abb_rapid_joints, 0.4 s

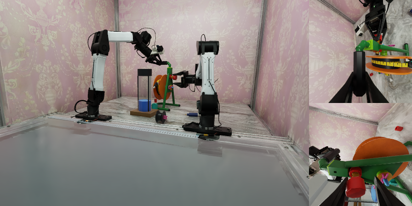R joints 13 109 55 58 -68 83, 391 -56 206, 16 99 -1, 17 -4 -98, 56. L joints -24 99 105 -47 22 79, 407 53 313, 50 -62 -60, -71 11 -70, 24. Camera -796 -343 273, 92 33 -19, 34 -94 0
T_ROB_R: MoveAbsJ [12.6,109.4,55.2,58.0,-68.3,82.6], vmax, fine, tool0;
T_ROB_R: g_MoveTo 56.0;
T_ROB_L: MoveAbsJ [-23.9,98.9,105.5,-46.6,21.5,78.8], vmax, fine, tool0;
T_ROB_L: g_MoveTo 23.6;

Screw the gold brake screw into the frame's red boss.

T_ROB_R: MoveAbsJ [12.3,105.9,52.9,57.2,-66.1,38.9], vmax, fine, tool0;
T_ROB_R: g_MoveTo 56.4;
T_ROB_L: MoveAbsJ [-23.9,98.9,105.5,-46.6,21.6,78.8], vmax, fine, tool0;
T_ROB_L: g_MoveTo 0.0;
